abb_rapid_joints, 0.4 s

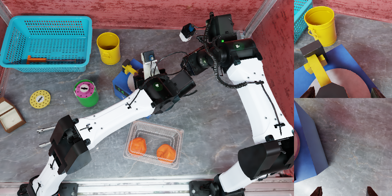R joints 11 101 102 -62 -12 -19, 413 -186 234, 42 28 -86, 56 -83 1, 44. L joints -57 128 120 -60 -55 -63, 386 -35 196, 80 27 -53, 31 -95 -2, 59. Camera 13 2 851, 39 -6 -92, -2 -100 6
T_ROB_R: MoveAbsJ [11.4,101.1,102.4,-62.5,-12.0,-19.1], vmax, fine, tool0;
T_ROB_R: g_MoveTo 43.5;
T_ROB_L: MoveAbsJ [-56.9,127.6,120.3,-60.4,-54.9,-62.9], vmax, fine, tool0;
T_ROB_L: g_MoveTo 58.9;

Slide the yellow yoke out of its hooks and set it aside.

T_ROB_R: g_MoveTo 45.4;
T_ROB_L: MoveAbsJ [-57.5,127.0,121.7,-64.3,-57.4,-65.2], vmax, fine, tool0;
T_ROB_L: g_MoveTo 60.0;
